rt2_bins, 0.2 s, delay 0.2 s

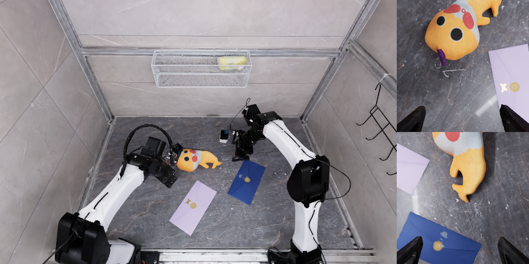R 409 -100 146, 5 43 -90, 100 -9 2, 89. L 303 182 149, 37 -26 -89, -67 -74 -6, 89. Camera -112 65 905, 64 0 -77, 0 -100 1

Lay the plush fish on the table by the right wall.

0 137 156 126 132 125 142 0 108 155 127 120 126 165 0
